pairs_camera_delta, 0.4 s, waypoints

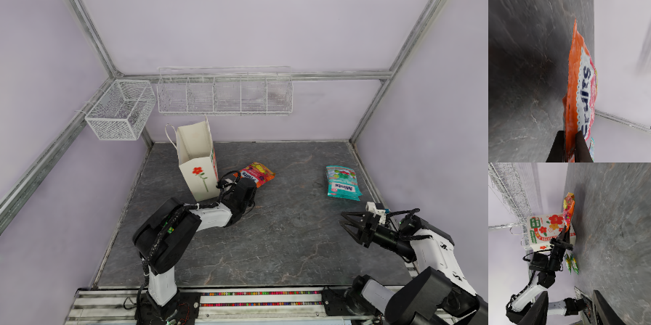R 336 190 649, -75 -30 60, 18 78 61, 45. L 32 96 842, 29 -32 90, 18 -91 -38, 9. Camera 792, 0 -64 -77

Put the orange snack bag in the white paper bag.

R: position x=+0 y=+0 z=+1 rotation rx=+0.2 ry=+0.2 rz=+0.0 grip=+1 | L: position x=+1 y=-13 z=-12 rotation rx=+2.2 ry=+0.7 rz=-1.2 grip=-9
